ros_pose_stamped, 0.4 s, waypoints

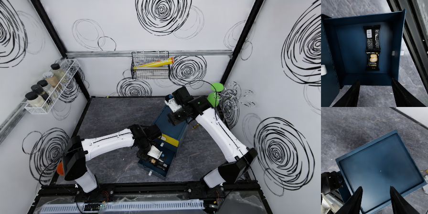R 287 -127 291, 41 27 -87, 55 -84 0, 51. L 159 5 119, -2 -19 -98, -87 49 -8, 60. Camera -158 -36 884, 67 -3 -74, -3 -100 1
right_pose: {position: {x: 0.2870, y: -0.1267, z: 0.2905}, orientation: {x: -0.928, y: -0.276, z: -0.241, w: 0.073}}
right_gripper: {position: 0.0507}
left_pose: {position: {x: 0.1587, y: 0.0051, z: 0.1193}, orientation: {x: 0.501, y: -0.860, z: 0.078, w: 0.055}}
left_gripper: {position: 0.0599}

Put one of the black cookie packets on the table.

right_pose: {position: {x: 0.2872, y: -0.1266, z: 0.2901}, orientation: {x: -0.928, y: -0.276, z: -0.241, w: 0.073}}
right_gripper: {position: 0.0503}
left_pose: {position: {x: 0.1708, y: 0.0009, z: 0.0220}, orientation: {x: 0.520, y: -0.849, z: 0.080, w: 0.048}}
left_gripper: {position: 0.0607}
